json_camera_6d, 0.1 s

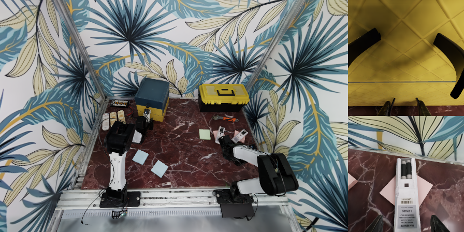R 433 248 892, 77 23 59, 22 78 -59, 56. L -177 21 1058, 16 -46 87, 98 19 -8, 31. Camera 901, 5 -60 -80
{"right": {"position": [0.433, 0.248, 0.892], "rotation": [0.592, -0.589, -0.550, 0.222, 0.775, -0.591], "gripper": 0.056}, "left": {"position": [-0.177, 0.021, 1.058], "rotation": [0.134, -0.868, -0.479, 0.978, 0.195, -0.080], "gripper": 0.031}}

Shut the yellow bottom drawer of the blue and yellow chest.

{"right": {"position": [0.433, 0.248, 0.893], "rotation": [0.592, -0.589, -0.550, 0.223, 0.775, -0.591], "gripper": 0.057}, "left": {"position": [-0.178, 0.025, 1.059], "rotation": [0.133, -0.871, -0.473, 0.978, 0.194, -0.081], "gripper": 0.052}}
